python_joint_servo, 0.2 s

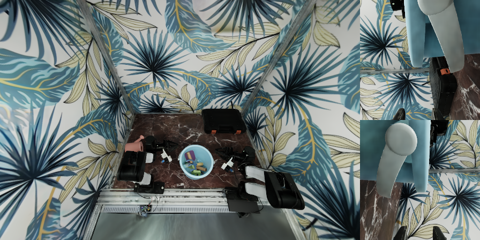R joints 0 71 8 56 -75 -97, 218 -141 174, 26 97 -4, 1 4 100, 27. L joints -1 83 16 59 80 99, 240 137 175, 17 -98 -3, 0 3 -100, 28. Camera -133 90 914, 64 4 -77, 6 -100 0
right.servo_j([0.008, 1.238, 0.145, 0.982, -1.305, -1.693])
right.gripper.move(0.027)
left.servo_j([-0.009, 1.452, 0.279, 1.037, 1.397, 1.729])
left.gripper.move(0.028)

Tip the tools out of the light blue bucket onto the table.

right.servo_j([0.078, 1.229, 0.148, 0.965, -1.305, -1.699])
left.servo_j([-0.083, 1.378, 0.261, 0.971, 1.367, 1.744])
left.gripper.move(0.027)
